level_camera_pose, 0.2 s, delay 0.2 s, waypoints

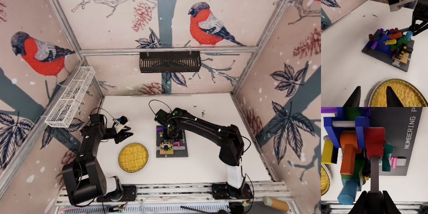R 55 745 362, -1 100 3, 100 1 2, 20. L -184 700 398, 76 53 39, 46 -1 -89, 36. Camera 883, -1 77 64, 100 1 0
R514686340499600503600501502020 L454675349576553539546499411036

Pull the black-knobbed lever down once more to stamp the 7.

R513686342499600505600501501016 L454675349576553538546499411036
